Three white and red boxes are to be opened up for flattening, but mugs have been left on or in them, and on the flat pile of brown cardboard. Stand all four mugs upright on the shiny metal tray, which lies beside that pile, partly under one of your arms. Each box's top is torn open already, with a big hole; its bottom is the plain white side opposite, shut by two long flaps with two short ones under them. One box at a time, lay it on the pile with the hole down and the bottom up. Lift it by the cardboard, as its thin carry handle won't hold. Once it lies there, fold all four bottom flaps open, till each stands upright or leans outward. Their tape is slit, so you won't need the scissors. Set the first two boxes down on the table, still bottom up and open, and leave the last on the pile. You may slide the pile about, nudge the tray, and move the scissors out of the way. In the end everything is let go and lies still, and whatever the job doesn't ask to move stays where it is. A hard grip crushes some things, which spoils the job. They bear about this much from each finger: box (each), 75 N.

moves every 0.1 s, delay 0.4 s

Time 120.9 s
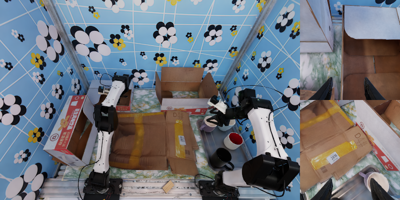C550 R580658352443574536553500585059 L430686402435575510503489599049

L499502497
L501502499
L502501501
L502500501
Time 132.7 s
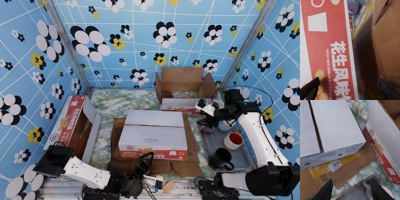C550 R563659349444576533541490591059 L503686308559522577494597477092

R439499501513491493500 L499494478500510493500
R449493500510491497500 L500497487499507496500
R471486504508496501500 L501499494499504498500
R485484508507500503500 L501500496499503498500
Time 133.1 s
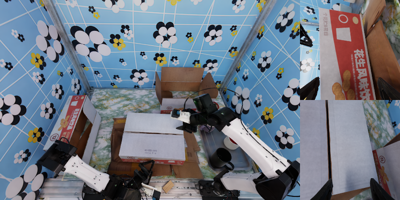C550 R534660342446578532516472595059 L504688297569523568495596473092

R494486509506502503500 L500501497499502498500
R495487508506502503500 L501501497499503498500
R494487507505502504500 L501501497499503498500
R494487507505501504500 L501501498498503499500
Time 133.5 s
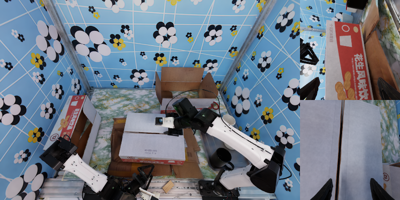C550 R520663339448580530503466594059 L504687293574520565496597474092

R494487506504501504500 L501501497498503499500
R496490505503501503500 L502500497498502499500
R498494502 L502501497
L501502498
